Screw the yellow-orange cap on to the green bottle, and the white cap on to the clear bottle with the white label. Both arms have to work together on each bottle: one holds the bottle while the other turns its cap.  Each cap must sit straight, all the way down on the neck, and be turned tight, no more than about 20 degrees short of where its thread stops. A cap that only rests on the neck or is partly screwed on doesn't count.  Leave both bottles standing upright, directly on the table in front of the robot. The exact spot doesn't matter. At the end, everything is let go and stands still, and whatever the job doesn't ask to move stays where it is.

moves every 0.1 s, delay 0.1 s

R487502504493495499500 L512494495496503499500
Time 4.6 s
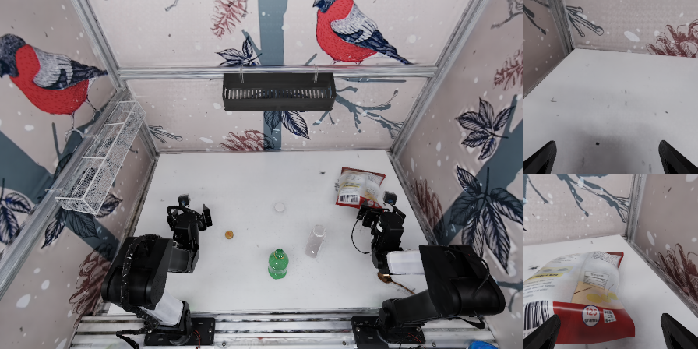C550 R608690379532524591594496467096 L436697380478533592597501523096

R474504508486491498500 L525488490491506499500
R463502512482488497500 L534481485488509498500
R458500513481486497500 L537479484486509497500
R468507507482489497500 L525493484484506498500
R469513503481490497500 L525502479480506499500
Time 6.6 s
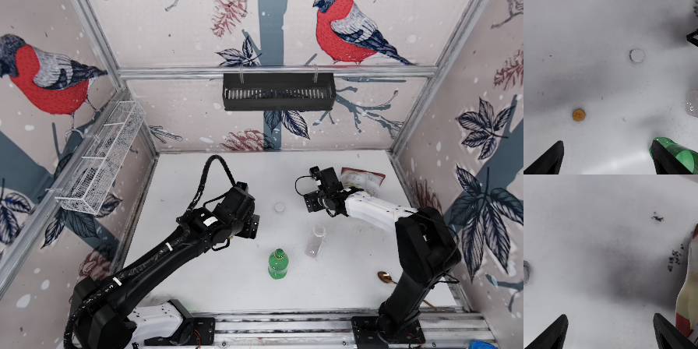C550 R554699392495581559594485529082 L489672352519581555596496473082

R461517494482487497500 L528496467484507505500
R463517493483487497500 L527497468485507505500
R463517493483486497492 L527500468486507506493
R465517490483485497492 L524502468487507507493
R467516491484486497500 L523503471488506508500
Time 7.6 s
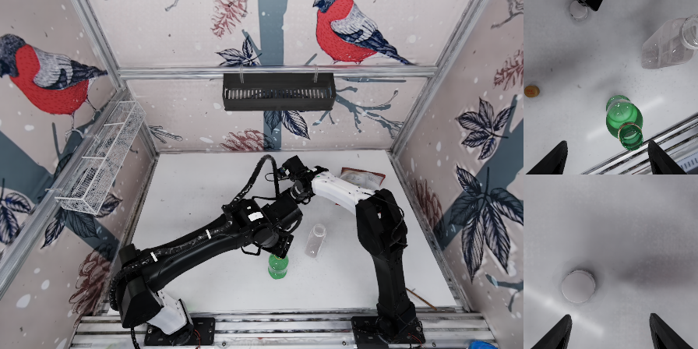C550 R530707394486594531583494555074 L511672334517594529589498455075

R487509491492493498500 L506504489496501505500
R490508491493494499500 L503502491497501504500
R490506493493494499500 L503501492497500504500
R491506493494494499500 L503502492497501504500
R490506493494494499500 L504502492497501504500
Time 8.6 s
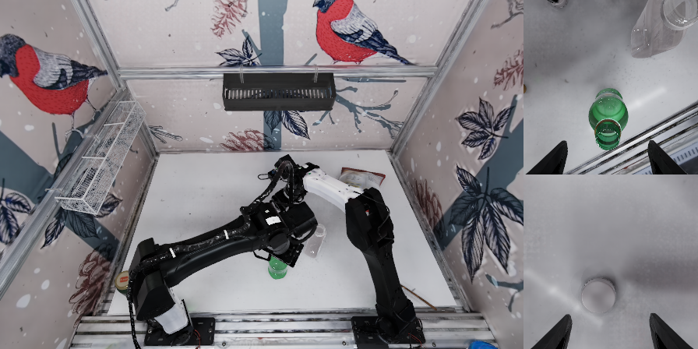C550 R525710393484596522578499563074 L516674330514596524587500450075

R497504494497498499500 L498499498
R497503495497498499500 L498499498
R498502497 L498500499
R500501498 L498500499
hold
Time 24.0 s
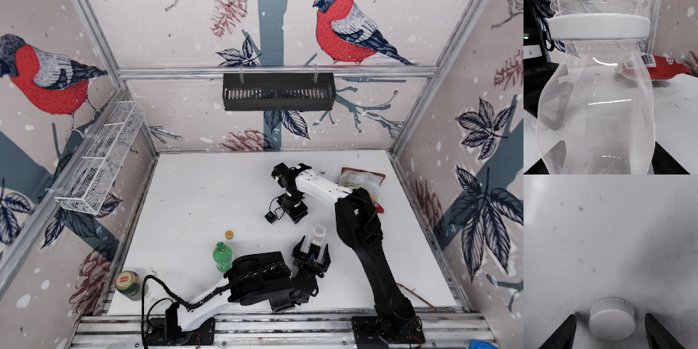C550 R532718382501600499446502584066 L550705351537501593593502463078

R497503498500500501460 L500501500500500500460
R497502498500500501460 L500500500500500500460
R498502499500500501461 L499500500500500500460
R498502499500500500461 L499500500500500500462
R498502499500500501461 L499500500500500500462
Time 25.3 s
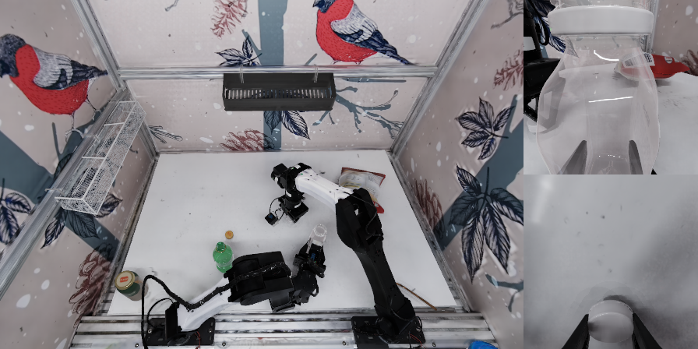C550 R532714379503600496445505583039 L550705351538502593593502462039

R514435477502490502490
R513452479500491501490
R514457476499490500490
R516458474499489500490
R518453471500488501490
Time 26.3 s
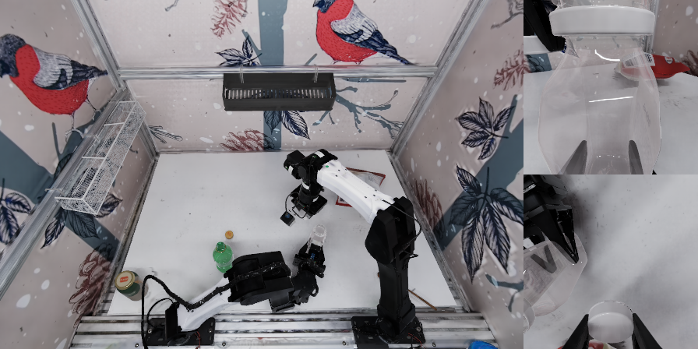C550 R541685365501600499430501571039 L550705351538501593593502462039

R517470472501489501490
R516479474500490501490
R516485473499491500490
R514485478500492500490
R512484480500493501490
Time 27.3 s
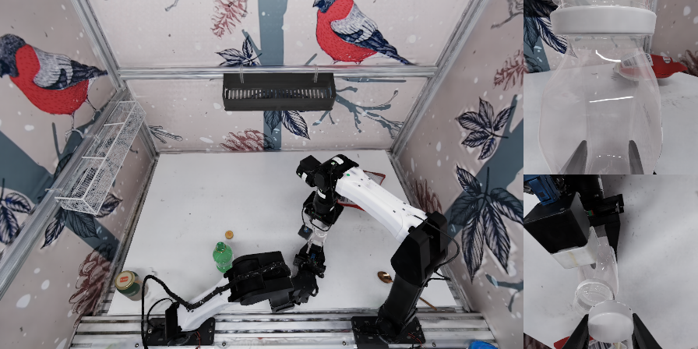C550 R548678353502600498420502560039 L550705351539501592592502461039

R508487487501495501490
R506487490501496501490
R505489492500497501490
R505489493
R505489493
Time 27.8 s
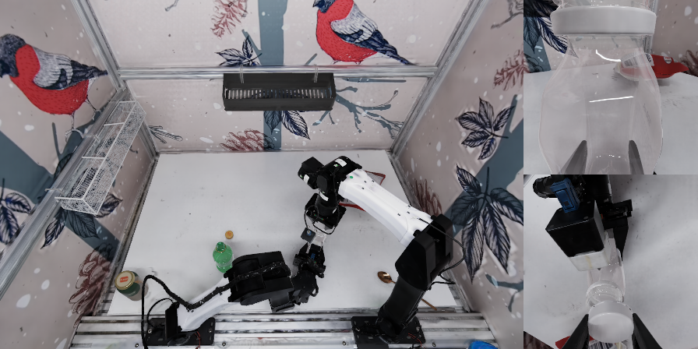C550 R549677351502600498419502559039 L550705351538501592592502462039

R504489494
R504490495
R502492496
R501495499
R500498501
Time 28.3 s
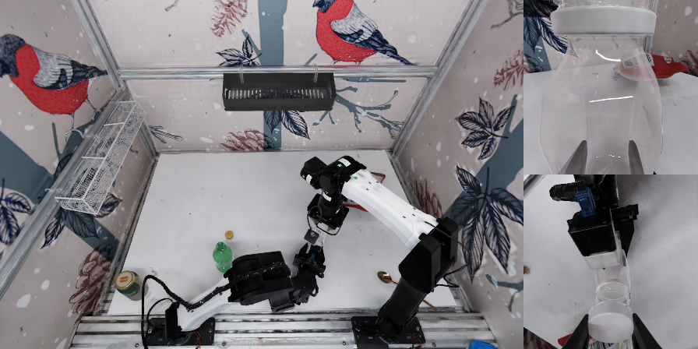C550 R550675349501600498418502557039 L550705351538501592592502462039

R499499502
R499499502
R499500502
hold
hold
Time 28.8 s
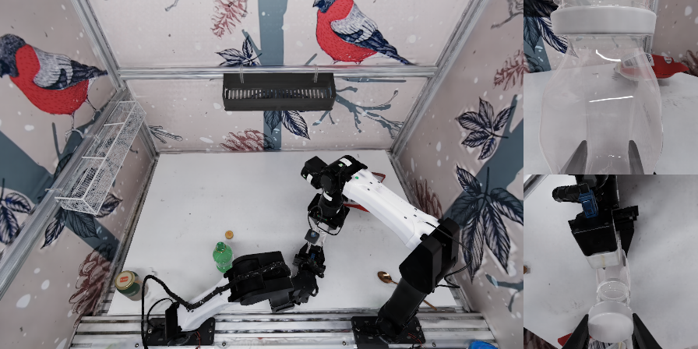C550 R550674349501600498418502557039 L550705351538501592592502462039

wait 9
R499503502
R498506502
R499512502
R499517501
R501518499
R501517499
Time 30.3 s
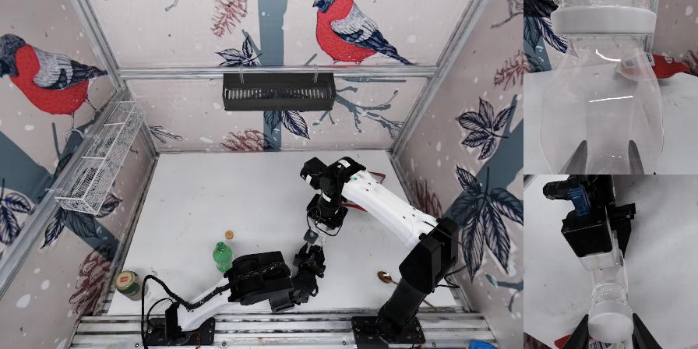C550 R550676350500600499418501557039 L550705351538501592592502462039

R501517499
R501516499
R500514499
R500511498
R500512498
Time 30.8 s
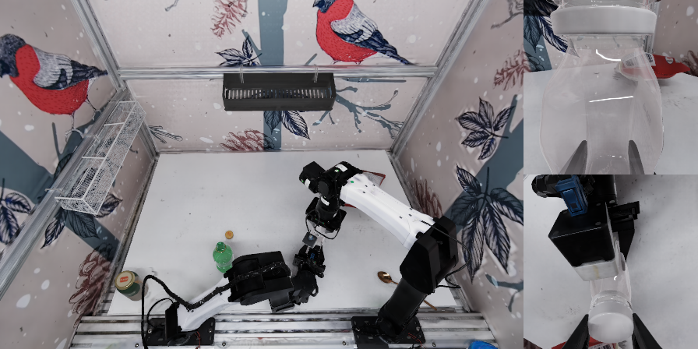C550 R550680350500600499418501557039 L550706351538502593593501462039

R501513498
R501514498
R501514498498512499490
R501515498498524499490
R501515498498544499490
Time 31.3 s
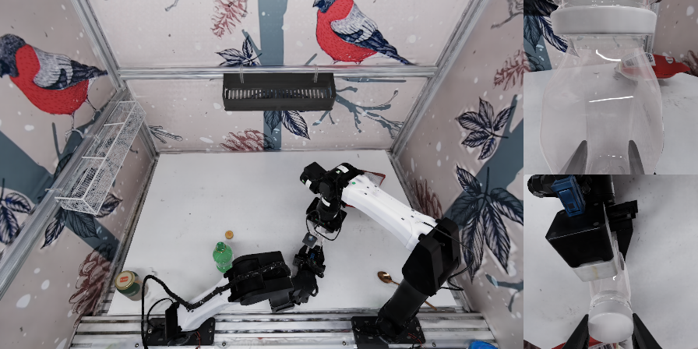C550 R550680350500600501420499560039 L550706351538502593593501462039

R501516498497559499490
R501516498497570499490
R501516498497575499490
R500516498497577499490
R500515498498579500490
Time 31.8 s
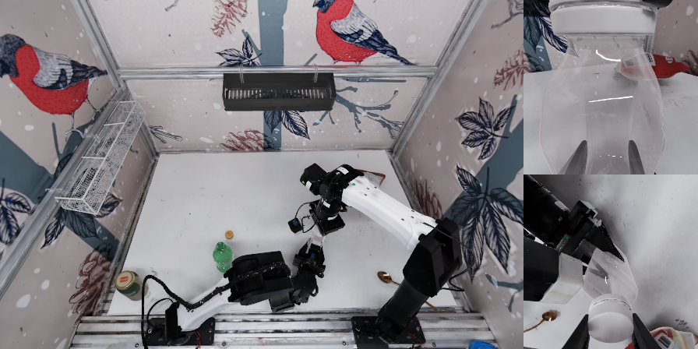C550 R550681349500600501477499597039 L550706351538502593593502462039

R500515498498580500490
R500515498497580499490
R500515498497580499490
R500515498497580499490
R501517498497581499490
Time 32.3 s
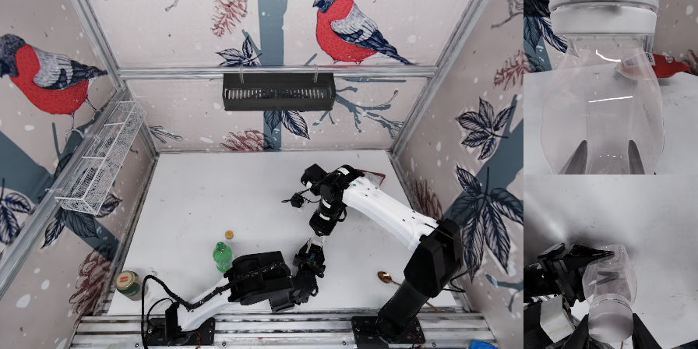C550 R550681348500600501564500577039 L550706351538502593593502462039

R501517499497581498490
R502518499497582498490
R502518499497582498490
R500500500500500500490 L497499501501496501490
R500500500500500500490 L495499503501495501490
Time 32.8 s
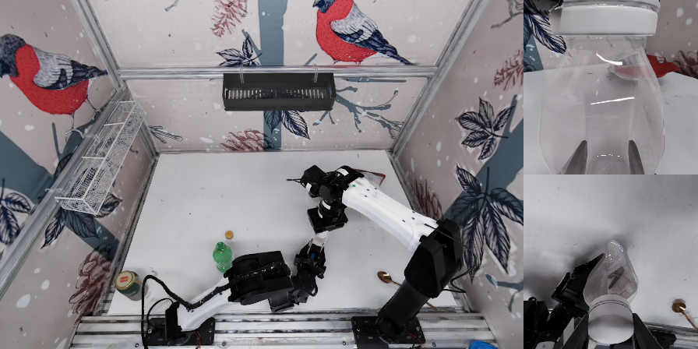C550 R550682348502600500598498522040 L551706350543502590590500457039

R499501501500497500490 L494500503500494501490
L497501501500497500490
R501502501 L498501501
R501502501 L498500501
R501502501
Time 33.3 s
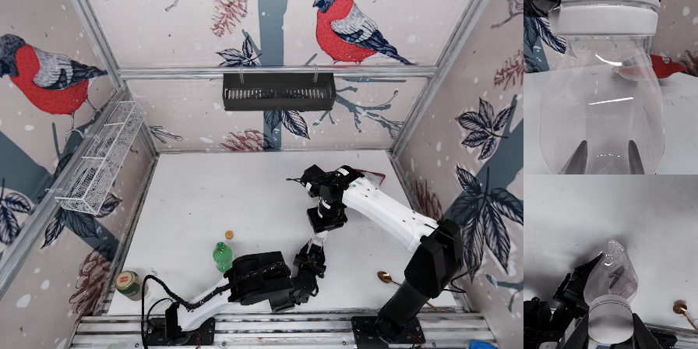C550 R550681348501600500597499524040 L550705351539501592592502461039

R501502501
R501502501500507499490
R501503501500513499490
R501504500500521500490
R500500500500500500490
hold
L498500501
hold
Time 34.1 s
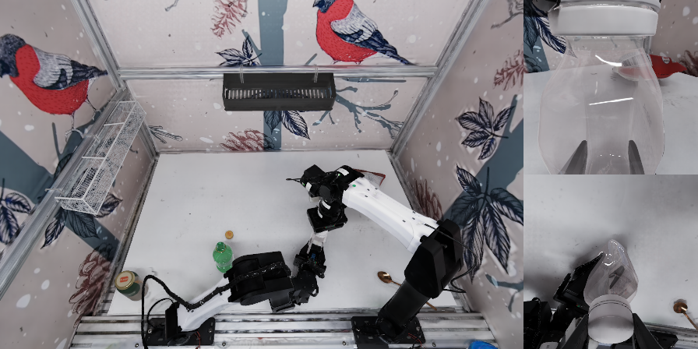C550 R550681348501600500597499523040 L550705351539501592592501461039

hold
hold
R501500500500501500517
R501500500500501500517
R501500500500501500516
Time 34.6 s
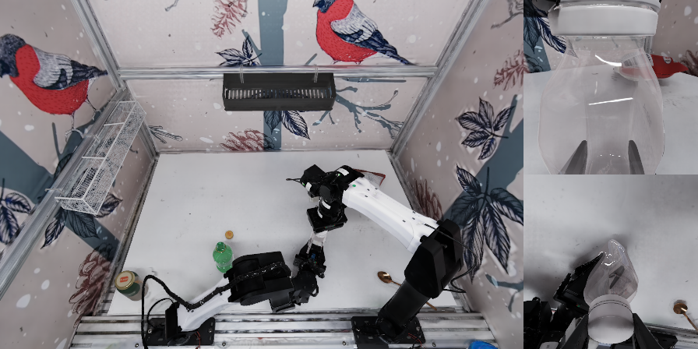C550 R549681348501600500597499523055 L549705351536501593593502464039

L504500499
L506500498500504500490
L506500498500504500490
R500495500499499499500 L506500498500504500514
R500490500498500499500 L505500498500504500512
R500484500 L503497493500503500540
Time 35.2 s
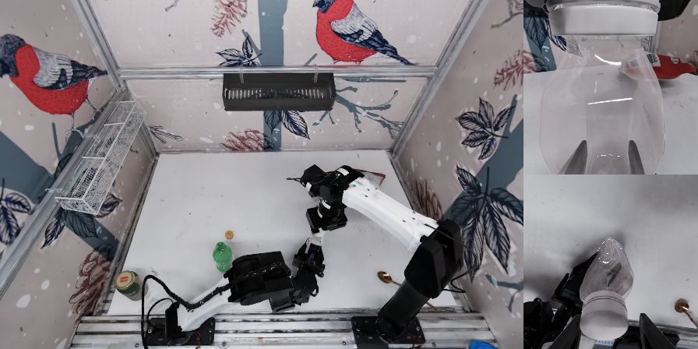C550 R549680348501600500598499522055 L549706351536502593593502464050

R501482499 L499494488500502499538
R501484496501500501500 L492490476500501499533
R500486494504500503500 L487484466500500499514
R499489494505500503500 L490478466501500496505
R496485493511500506500 L483473475495498491500
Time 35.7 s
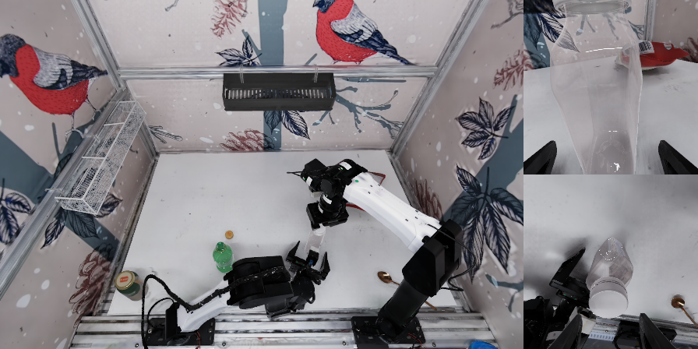C550 R549675348500600502598500521055 L547708343540505592591508460095

R493484493515500509500 L474477486488496488500
R488485492520500512500 L461485498480494488500
R485484494524500514500 L459491504476494488500
R482486497526500515505 L457502512474494491500
R480487500526500515505 L456511518473494494500
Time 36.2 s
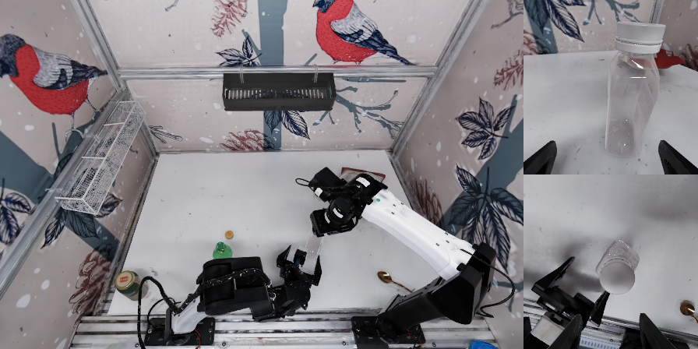C550 R548672342490598517597506523056 L536701341538517591593492463095

R481489505522500512500 L466514513478496497500
R480491506522500512505 L468514512479496499500
R479492506523500513505 L468512513478497499500
R481493503520499512500 L469508513481497499500
R478490504522499513500 L467505516480496499493
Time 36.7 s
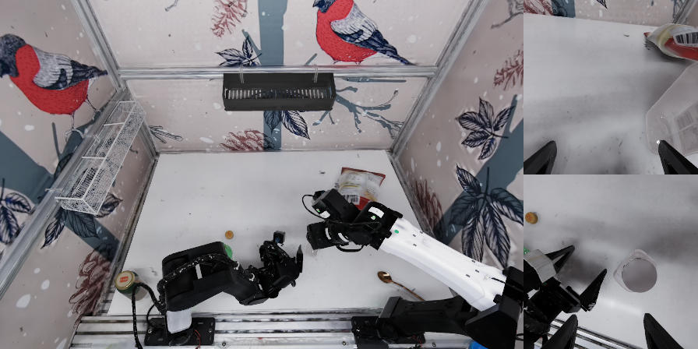C550 R543672338477590538595512529063 L522705349532541586595481474095

R475490505524498514500 L468507515479497500493
R477493504521498513500 L473506513481498500500
R473494504522498514508 L474502516480497500500
R468494505524497517508 L477499518479496500500
R472494504521497515505 L484495514484497499500
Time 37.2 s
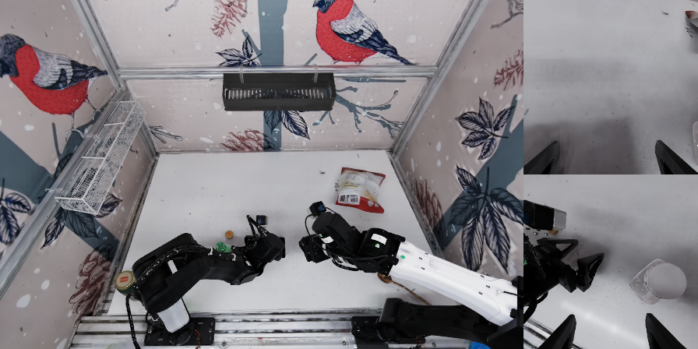C550 R537675336466578552592515537069 L508709358524562575597478487089

R467495504522496516505 L482495513482496500492
R460493505524495518505 L480497510480496501492
R465492504521495515500 L485495508484496501495
R463493504521495515505 L481495508484495501495
R459492504521494516505 L479500502481495503500
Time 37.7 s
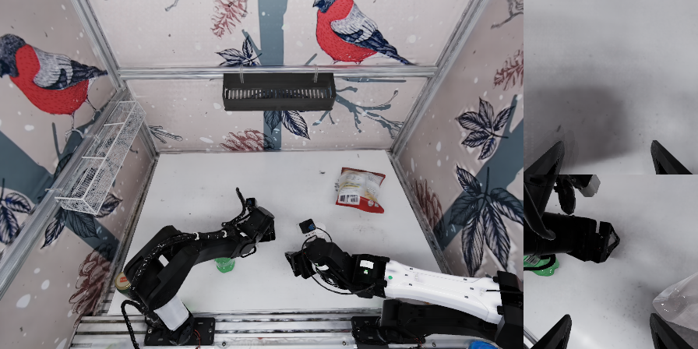C550 R526682334453562563586516549077 L500707366518578560597477500079

R462494501519494514500 L482501501483496503500
R461496499519493513505 L478501501482494504500
R457492498520492515500 L476503496481494505500
R460492497519493514500 L478503495482495504500
R460494495519492513500 L475502493481494504492
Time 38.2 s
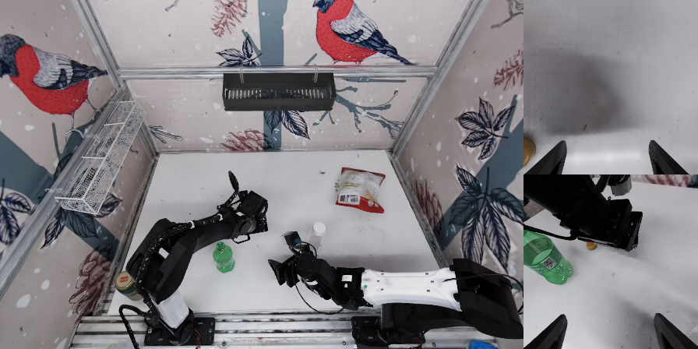C550 R515691332443550565579513560083 L493708369512589544598481511077

R458490495520491515500 L473502489480494505492
R461488495518492515500 L476502489482494504500
R462491493518491515508 L474502487482494504500
R464487493518492516508 L475503484482495504500
R465488492518492515505 L476503485482495504500
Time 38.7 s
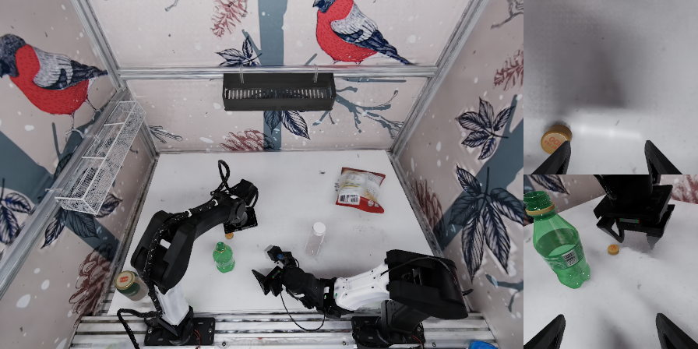C550 R502699329433537564571506570088 L483709368506597525597488523069

R473482493514494514500 L483501488487497504500
R475475494514494516505 L486501488489498503492
R475472495513495517505 L488500489490499503492
R477479494512494514500 L488500491491499503495
R480483492510494512500 L489500493492499503500
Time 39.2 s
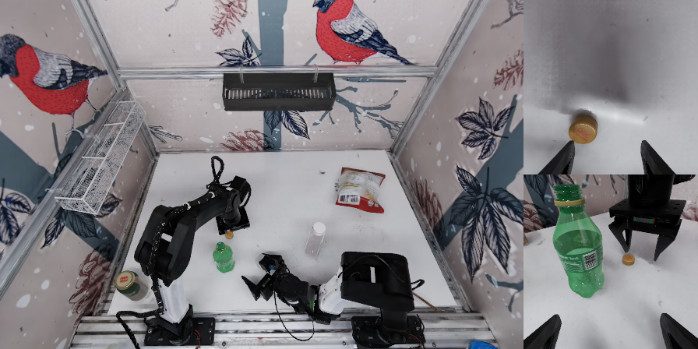C550 R494703328427525563566501575094 L477710364503600510596495529062

R483481493509495512500 L491500493493499502500
R484481492508495511500 L492499493494499502500
R485484492508495510500 L492499494494499502500
R486485492507495509500 L492499495495499502500
R487487492507496509500 L492499496495499502500
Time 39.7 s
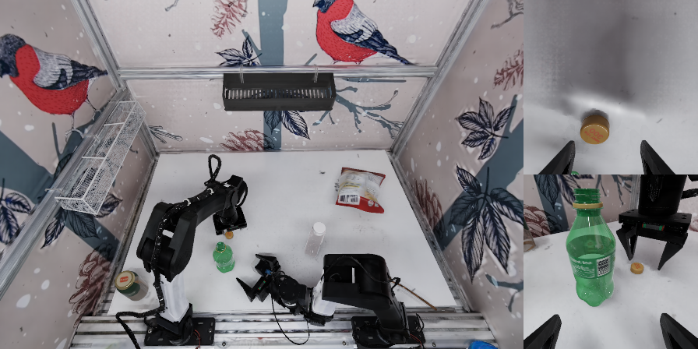C550 R490704327423517562563498578094 L475711363502600503595497531061

R490486492506496508500 L494498496496499502500
R492485493505497508500 L496497496497500502500
R494484494504498507500 L497496497
R495485494503498506500 L498496497
R496487494503498506500 L498496498
